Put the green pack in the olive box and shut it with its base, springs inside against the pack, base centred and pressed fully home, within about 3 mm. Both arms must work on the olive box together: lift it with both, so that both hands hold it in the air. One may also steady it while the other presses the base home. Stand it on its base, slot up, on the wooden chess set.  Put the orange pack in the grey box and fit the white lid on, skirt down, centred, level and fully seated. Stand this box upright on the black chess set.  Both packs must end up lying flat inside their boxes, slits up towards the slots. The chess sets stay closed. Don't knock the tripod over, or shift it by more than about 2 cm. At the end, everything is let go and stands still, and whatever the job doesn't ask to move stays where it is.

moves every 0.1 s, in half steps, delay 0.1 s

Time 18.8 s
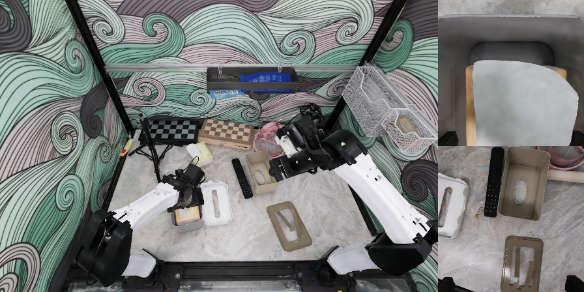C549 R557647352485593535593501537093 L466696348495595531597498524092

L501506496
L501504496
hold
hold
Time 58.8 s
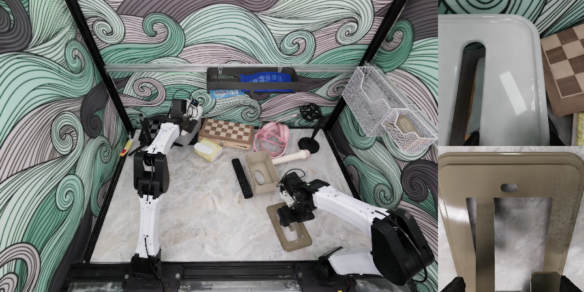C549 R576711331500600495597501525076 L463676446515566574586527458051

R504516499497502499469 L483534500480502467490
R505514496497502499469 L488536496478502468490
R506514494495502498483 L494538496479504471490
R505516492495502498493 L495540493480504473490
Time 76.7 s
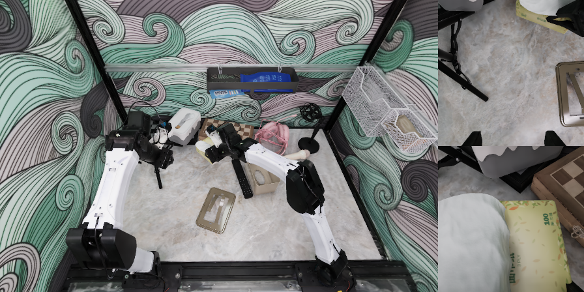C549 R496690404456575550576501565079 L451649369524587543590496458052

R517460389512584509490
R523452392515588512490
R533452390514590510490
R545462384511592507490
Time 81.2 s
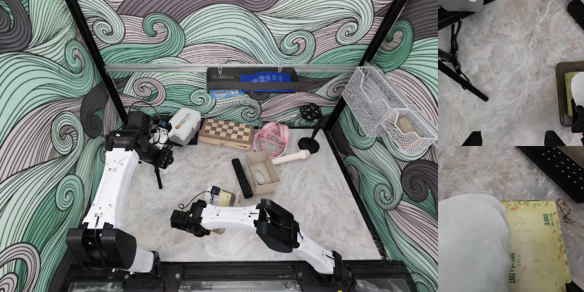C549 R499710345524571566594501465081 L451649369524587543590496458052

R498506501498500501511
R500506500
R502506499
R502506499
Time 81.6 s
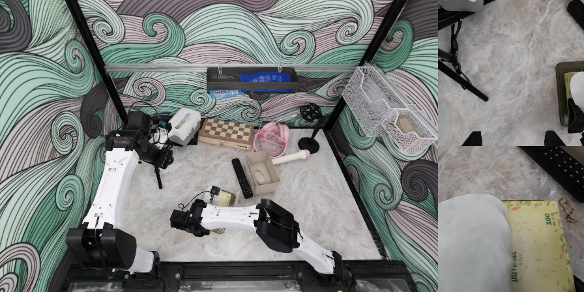C549 R499710346523571566594501465093 L451649369524587543590496458052

R502506499
R502504499
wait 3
R499488498
R499474498
R501456497
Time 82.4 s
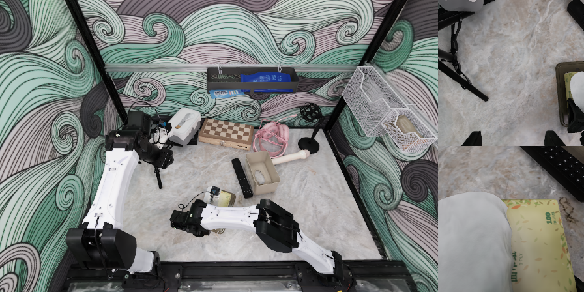C549 R499710345524571566594501465093 L451649369524587543590496458052

R499438498
R499416498
R502398499
R507384502
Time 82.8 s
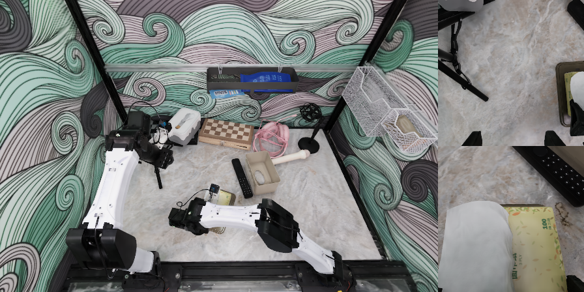C549 R498705346524571566594500465093 L451649369524587543590496458052

R511376502501502502500
R554400538488486502460
R594430572475472503460
R623456604465458504460
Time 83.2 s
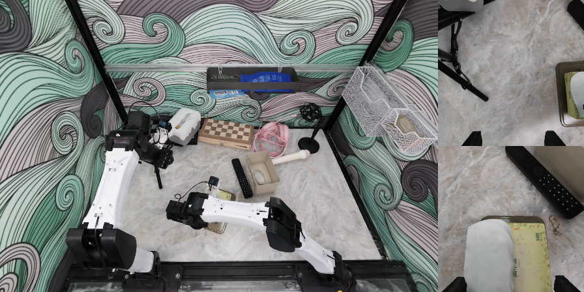C549 R502695347524573563595496468064 L451649369524587543590496458052

R601458627463450515478
R575468626464440519487
R561478616464432517500
R551484601467432514500
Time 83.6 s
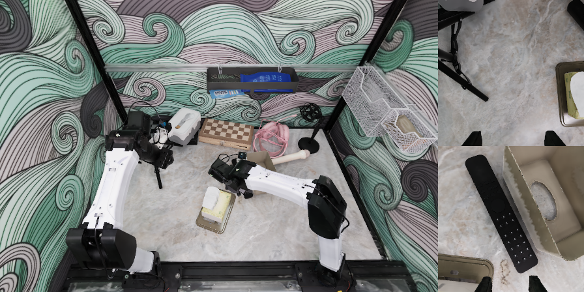C549 R529691367518586547598490483032 L451649369524587543590496458052

R542478587471434515500
R526472561479444514500
R506464547488454515500
R486466526497466514500
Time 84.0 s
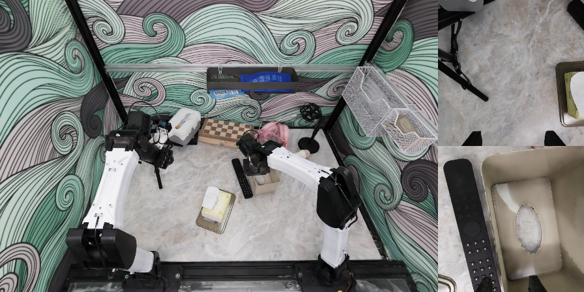C549 R542692381506594533599492506031 L451649369524587543590496458052

R478476510500476511500
R481484505501486508500
R483482506503492508500
R484482508503496508500
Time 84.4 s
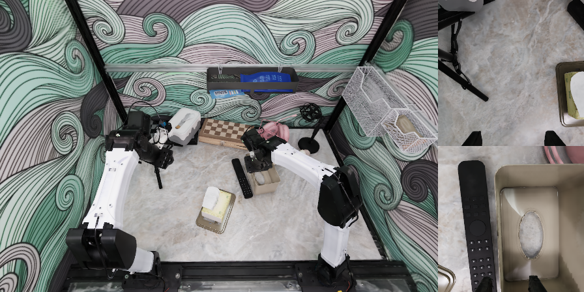C549 R542691382500595530598494517031 L451649369524587543590496458052

R486482509503498508500
R488482509505498507500
R492486507504500505500
R495492504
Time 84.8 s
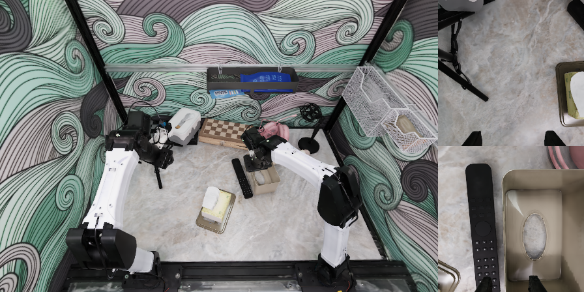C549 R541690383498595531598496519031 L451649369524587543590496458052

R498492505
R498492505
R498492505
R498494505
R497494503
R499496503
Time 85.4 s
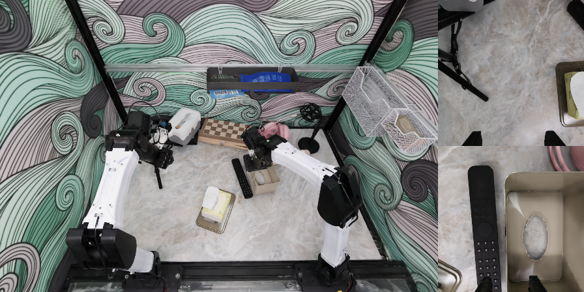C549 R540689383497595531598497519031 L451649369524587543590496458052

hold
hold
R498518513 L522512503496496478500
R494540525 L546524505493492456500
R494558524 L566538506488488436500
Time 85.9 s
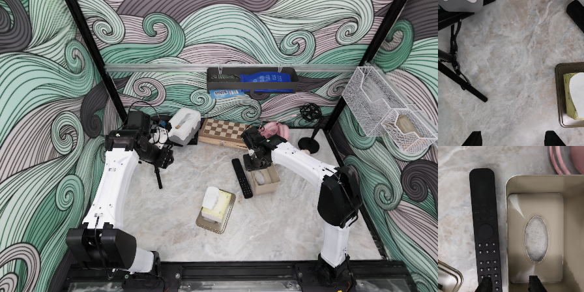C549 R540689384496595532598497519031 L452649369526586543591493459052

R497574516 L578546504484488425500
R504572505 L587536505486488420500
R506568500 L592526507490488419500
R506562500 L593518509492486418500
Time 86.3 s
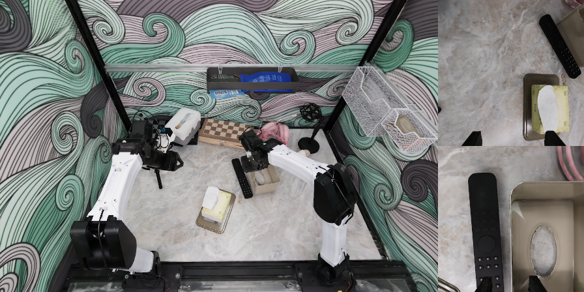C549 R538696387495594533598498519031 L459660370549579538587461469052

R506562500 L591508510494486417500
R508552499 L590502512495486417500
R508542497495498498500 L591498512497486414500
R509532497495498498469 L591496512497488414500
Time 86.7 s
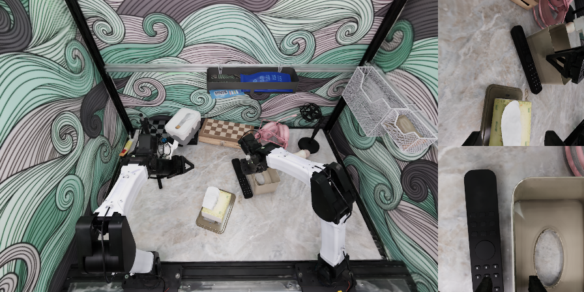C549 R538701387495594534598498519031 L469670370569560540570430484052

R510530492494498496469 L588490515499488415500
R511530490494498494489 L585484518502488416500
R511530490492498495500 L581480519502486416500
R509530490492498496500 L580486520501486415500
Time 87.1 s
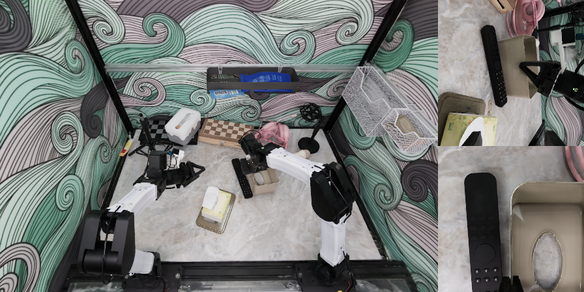C549 R538701388494594535598499519001 L480679371582535545541409496052

R509530488492500496500 L578486516500484413500
R509484488492500496500 L559474511505488430500
R510438488492500496500 L538462505511490447500
R507408485493500505500 L519450500514492463500
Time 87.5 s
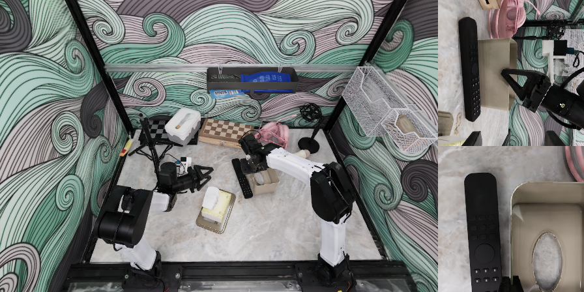C549 R538700388495594534598498519001 L490686373586514549513401505052

R501384485497502516500 L504442501517494477500
R496392478500506534500 L501456496514498486500
R491394469501510551500 L500478494508500493500
R484398468505514566500 L501490491505500496500
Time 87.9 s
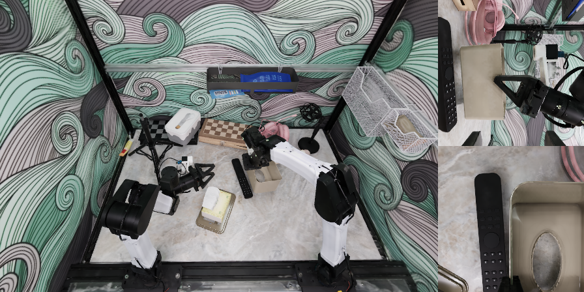C549 R538691386488595530598506518001 L491681374586501551501400499052

R476408468506514575500 L501496491
R466414476506514581500 L500502494
R458410483509514584500
R453404487512514585500
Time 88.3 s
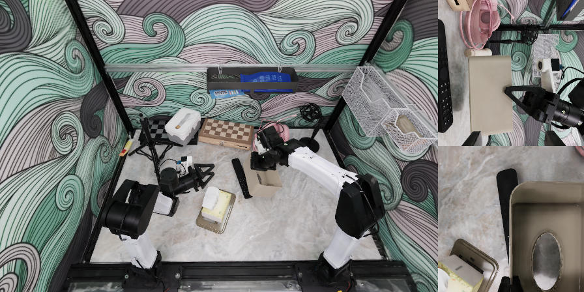C549 R538685379463588530593536509001 L491680373586499552500400498052

R451394488514512586500
R452388490515512588500
R454382491516512590500
R454380489517512589500
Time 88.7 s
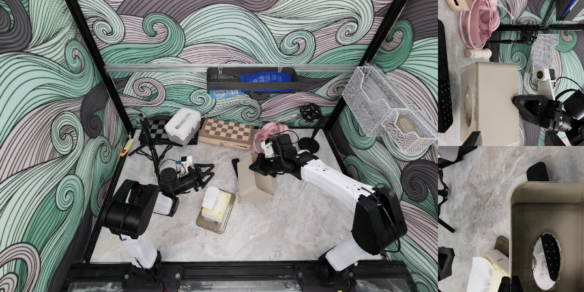C549 R534681374438571534575566499001 L491680373586498552500400498052

R452376485517512589500
R455370487520512591500
R459362487521512592500
R461356486523512594500
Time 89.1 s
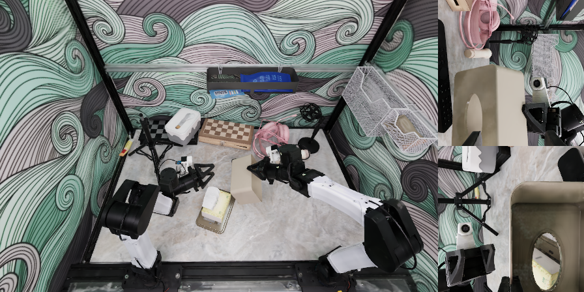C549 R530677371422546542547588491001 L491680373586498552500400498052

R461352480523512594500
R469362486524506572500
R482372496525504553500
R493386505526504535500
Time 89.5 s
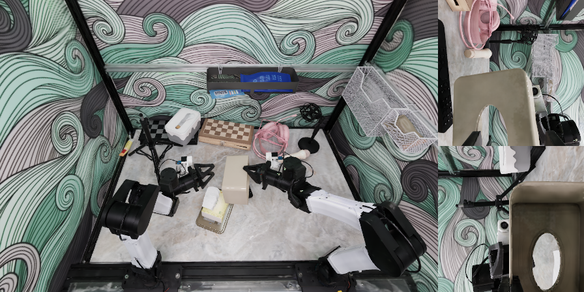C549 R524670368414519547516598489001 L491680373586498552500400497052

R497410503523504523500
R497428499519502517500
R497436499518502515500
R497442497517500511500
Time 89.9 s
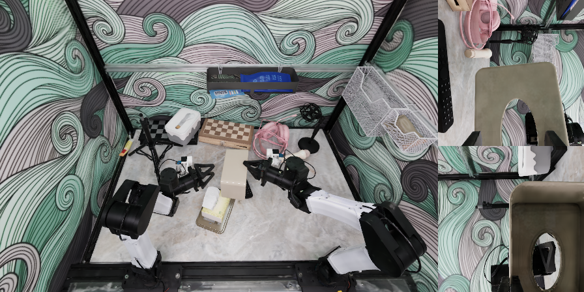C549 R524664369413510549507599493001 L491680373586499552500400497052

R497454497513500508500
R497472499508500504500
R498486501
R499494503
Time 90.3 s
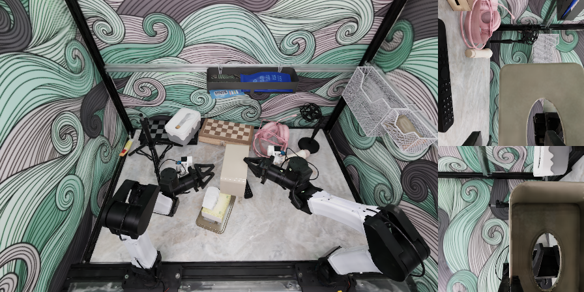C549 R523659368413503549503600499001 L491680373586499552500400498052

R499496503
hold
hold
R500506500
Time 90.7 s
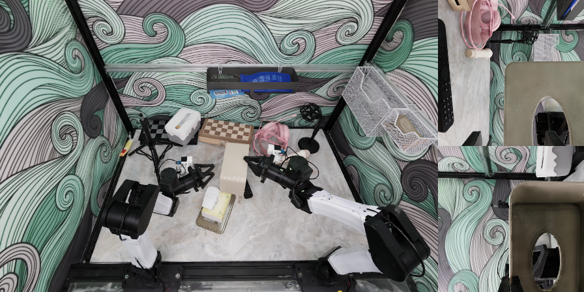C549 R523657369413502549503600500001 L491680373586499552500400498052

R500506500
R500506500
R500506500
R500504500
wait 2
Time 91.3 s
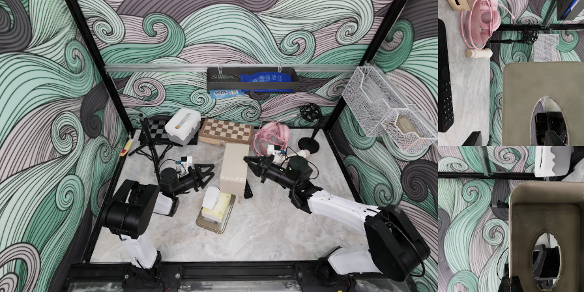C549 R523658369413503549503600499001 L491680373586499552500400498052

hold
hold
L512496493500496500500
L526492489498494501500
L536492489
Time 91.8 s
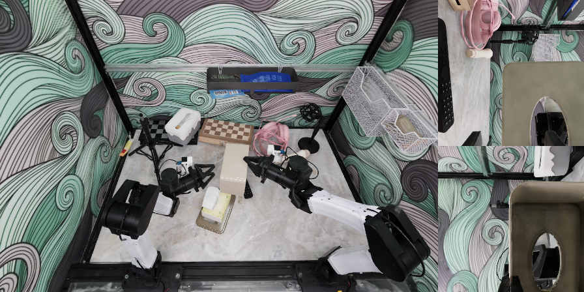C549 R523658369413504549503600499001 L493680372586499552500400498052

L534488500502494499500
L527494509500494500500
L524496515500494500500
L521494516
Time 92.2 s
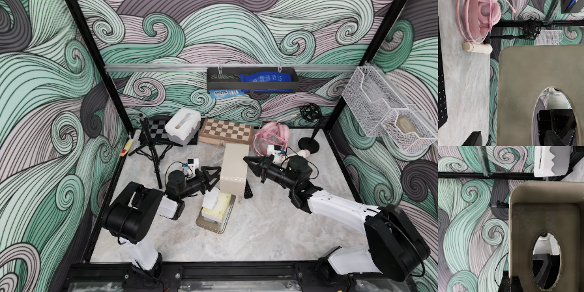C549 R523658369413504549504600499001 L499680370586500552501400499052

L515492518
L512496517
L514498516
L518500515
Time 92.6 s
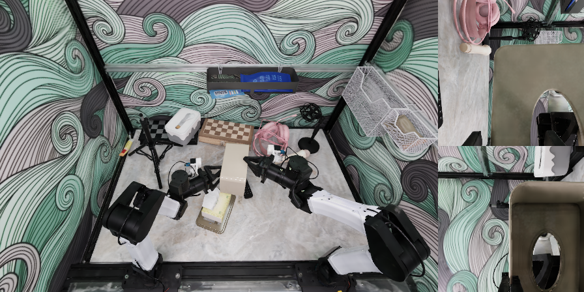C549 R523658369413504549504600499001 L501679370585500553501400498052

L520500514
L516500514
L509500514
L505500515
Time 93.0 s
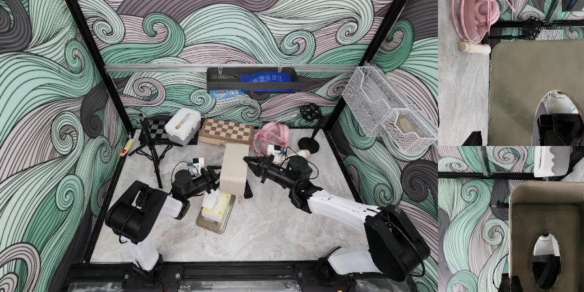C549 R523658369413504549504600499001 L504679370585500553501400498052

L503500514
L503500514
L503500509
L502500506
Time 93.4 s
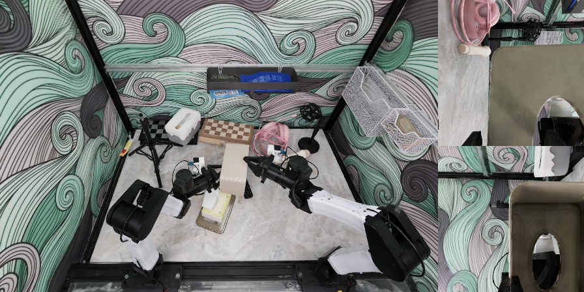C549 R523658369413504549504600499001 L504679372585500553501400498052

hold
hold
hold
L500500500499500498460
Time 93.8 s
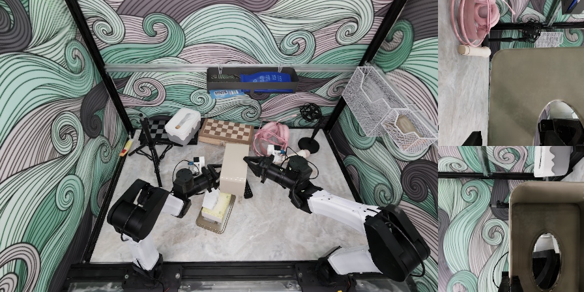C549 R523658369413504549504600499001 L504679372584500554501400498052

L500500500499500498460
L499498498502500499466
L499496498502500499466
L499496498502500499466
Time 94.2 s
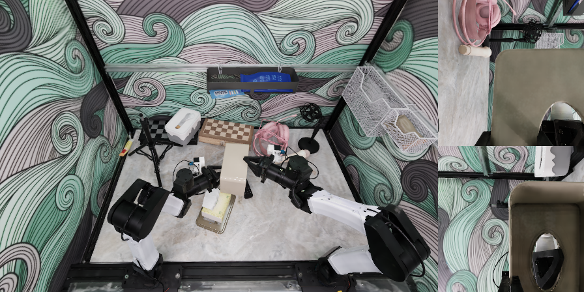C549 R523658369413503549504600500001 L504680372584500554501400499035

L499496498
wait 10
R500490500 L499486498
R500478500 L499474498
R500468500 L499464498
R502462499 L500458500
R503460501 L503458501
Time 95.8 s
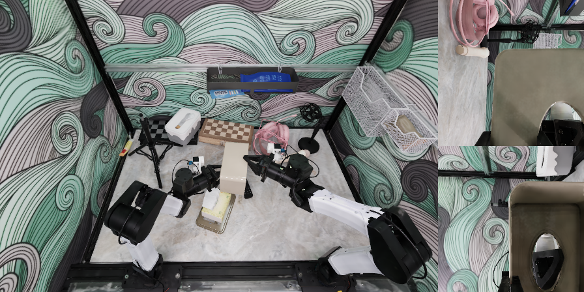C549 R523655368413504549504600500001 L504677372584500554501400499035

R505462502 L503458503
R505462502 L503458503
R505462502 L503458503
R503472503 L503470503
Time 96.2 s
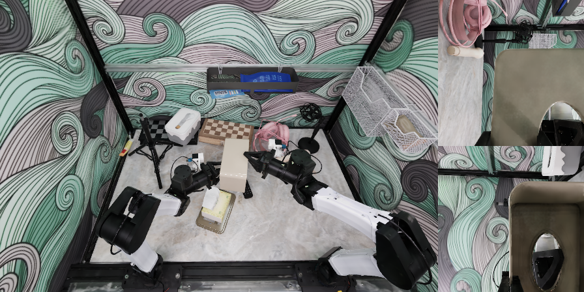C549 R523649368413504549505600501001 L504671372584499555500400498035

R503484503 L503480503
R503494503497502503527 L503490503
R506496504497502503527 L503492503
R506496504499502503519 L503490503
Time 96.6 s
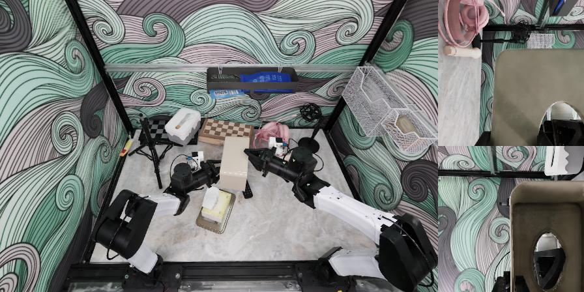C549 R523647368413503549503600499018 L504669372584499555500400498035

R504502505 L503488503
R501506502 L501486504
R501506502 L501484504
R528506501 L487488505
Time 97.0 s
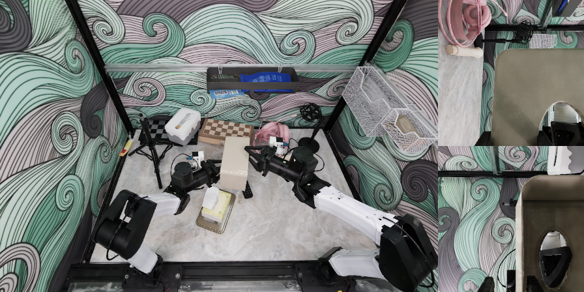C549 R523646368413502549502600499028 L504669372584501555501400499035

R554508497501502496500 L470494506
R573510491 L463500505
R574522480498496494500 L458502507
R544550463510486481500 L470510494506504521490
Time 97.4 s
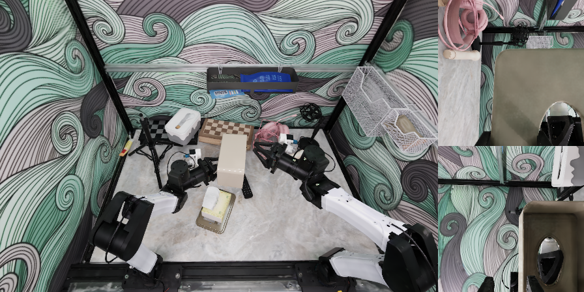C549 R532641370415498553500600503028 L501667374583499555501400498035

R520570455523478468500 L480516480509506542490
R502580446534472460500 L488518472513510559490
R499574445546470456500 L490522474516510567490
R503566444552472456500 L489542474511510572490
